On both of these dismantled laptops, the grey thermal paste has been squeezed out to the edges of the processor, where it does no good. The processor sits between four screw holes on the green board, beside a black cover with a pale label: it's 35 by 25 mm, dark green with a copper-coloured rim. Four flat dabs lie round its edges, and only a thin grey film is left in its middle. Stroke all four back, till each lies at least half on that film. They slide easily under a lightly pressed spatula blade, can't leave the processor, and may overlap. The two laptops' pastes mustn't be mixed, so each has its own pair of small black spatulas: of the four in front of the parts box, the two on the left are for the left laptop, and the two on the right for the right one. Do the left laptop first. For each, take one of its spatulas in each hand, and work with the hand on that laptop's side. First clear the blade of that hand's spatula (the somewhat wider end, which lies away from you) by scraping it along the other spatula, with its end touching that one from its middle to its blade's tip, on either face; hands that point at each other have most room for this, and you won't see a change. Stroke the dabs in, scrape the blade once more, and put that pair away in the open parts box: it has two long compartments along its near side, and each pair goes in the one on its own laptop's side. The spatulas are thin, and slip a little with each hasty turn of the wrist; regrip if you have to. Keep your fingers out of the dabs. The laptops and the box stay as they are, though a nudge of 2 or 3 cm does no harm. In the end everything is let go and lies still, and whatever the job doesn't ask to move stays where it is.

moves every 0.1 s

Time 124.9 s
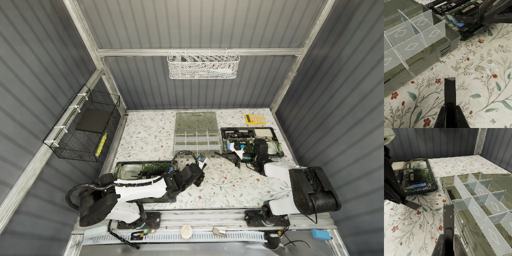C551 R537685351407524526527498596010 L509690336549559564579500439010

R534528500468518481491 L503495502502500497491
R535529498467518481491 L502496501
R536528496467518481491 L501499500
R536526494468518481491
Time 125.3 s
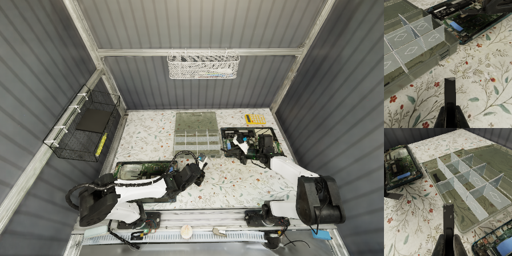C551 R546685356417543535543510590010 L510689336551557565579499439010

R536524493469518481491
R535523492470518482491
R533523492471518482491
R531523491470519482491
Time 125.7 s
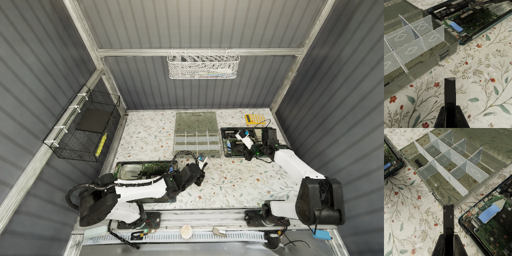C551 R555685359431561539559516579010 L510689336551556565579499439010

R528525491470520482491
R526528491469521482491
R523530489469521483491
R520530489469520483491
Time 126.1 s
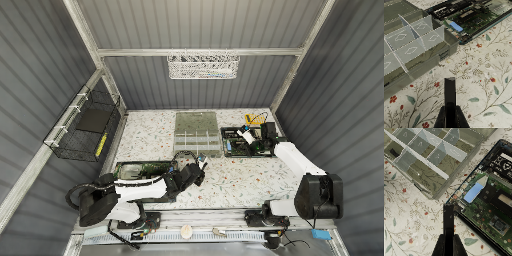C551 R560686362446575538572519567010 L510689336551556565579499439010

R520528489470521482491
R520526489471521482491
R521525488472521481491
R522525487472521481491
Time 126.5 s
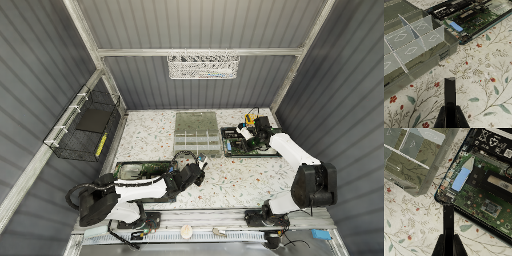C551 R563688365465589529586518549010 L510689336551556565579499439010

R523524486472521480491
R523523485472521480491
R523522484472521480491
R523521483472521480491
